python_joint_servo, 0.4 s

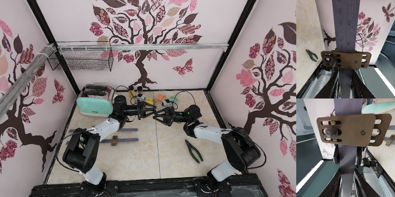R joints 27 91 44 62 -63 105, 272 -2 285, -1 99 12, -3 12 -99, 27. L joints -22 93 55 42 67 -95, 315 8 284, 2 -100 1, 3 1 100, 27. Camera -147 64 889, 67 -3 -74, -3 -100 2
right.servo_j([0.468, 1.584, 0.766, 1.078, -1.103, 1.830])
right.gripper.move(0.027)
left.servo_j([-0.387, 1.622, 0.955, 0.726, 1.164, -1.661])
left.gripper.move(0.027)

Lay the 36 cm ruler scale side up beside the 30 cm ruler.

right.servo_j([0.468, 1.585, 0.766, 1.086, -1.103, 1.831])
right.gripper.move(0.074)
left.servo_j([-0.387, 1.622, 0.956, 0.718, 1.167, -1.661])
left.gripper.move(0.000)
